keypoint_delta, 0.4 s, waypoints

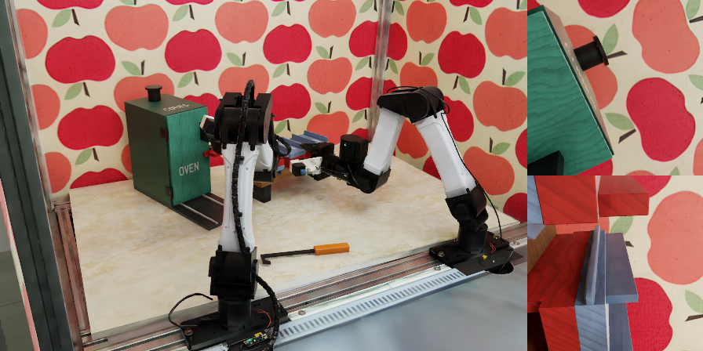R 119 512 1356, -67 -3 75, 2 -100 -2, 45. L -121 363 1220, -72 -24 65, 39 -91 10, 92. Camera 632, 0 40 92, 100 0 0

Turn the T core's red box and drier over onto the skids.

R500509500501511500499502502 L500500500502496500498504500
